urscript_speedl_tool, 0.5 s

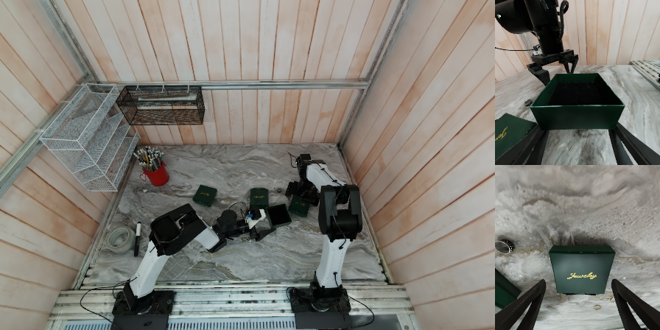R 222 871 492, 0 100 1, 92 1 -39, 93. L 78 847 391, 96 11 27, 26 9 -96, 79. Camera 913, -1 78 63, 100 1 0

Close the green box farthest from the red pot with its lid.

speedl(in_tool([-0.001, 0.000, 0.022, 0.00, -0.01, 0.00]), a=5) # right
rq_move(1) # right
speedl(in_tool([0.000, 0.000, 0.000, 0.00, 0.00, 0.00]), a=5) # left
rq_move(51) # left
